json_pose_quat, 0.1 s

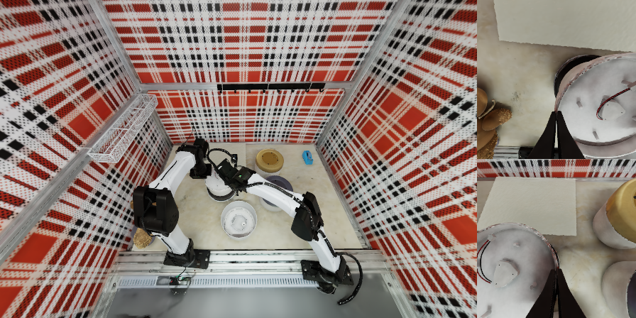R 368 121 147, 65 9 -75, 13 -99 0, 4. L 348 282 146, 15 1 -99, 14 -99 2, 4. Camera -49 62 796, 64 6 -77, 8 -100 -1
{"right": {"position": [0.368, 0.121, 0.147], "rotation": [0.024, -0.935, -0.059, -0.350], "gripper": 0.004}, "left": {"position": [0.348, 0.282, 0.146], "rotation": [0.003, 0.995, 0.068, 0.078], "gripper": 0.004}}

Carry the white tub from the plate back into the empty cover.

{"right": {"position": [0.359, 0.114, 0.172], "rotation": [0.021, -0.935, -0.060, -0.350], "gripper": 0.000}, "left": {"position": [0.338, 0.279, 0.171], "rotation": [0.000, 0.994, 0.071, 0.078], "gripper": 0.000}}
